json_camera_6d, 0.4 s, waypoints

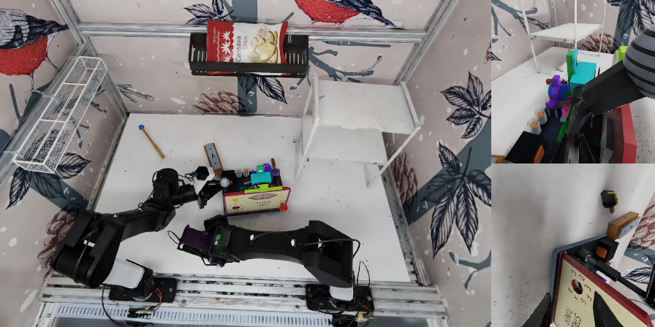R -83 191 859, -5 -20 98, -23 -95 -20, 38. L -77 71 876, 91 -20 36, 37 79 -50, 9. Camera 932, 0 -54 -84
{"right": {"position": [-0.083, 0.191, 0.859], "rotation": [-0.971, 0.240, -0.001, -0.235, -0.951, -0.201], "gripper": 0.038}, "left": {"position": [-0.077, 0.071, 0.876], "rotation": [0.186, -0.587, -0.788, 0.367, 0.785, -0.499], "gripper": 0.009}}

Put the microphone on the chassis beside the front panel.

{"right": {"position": [-0.083, 0.191, 0.859], "rotation": [-0.971, 0.240, -0.002, -0.235, -0.951, -0.202], "gripper": 0.039}, "left": {"position": [-0.076, 0.074, 0.884], "rotation": [0.186, -0.574, -0.797, 0.359, 0.795, -0.489], "gripper": 0.000}}
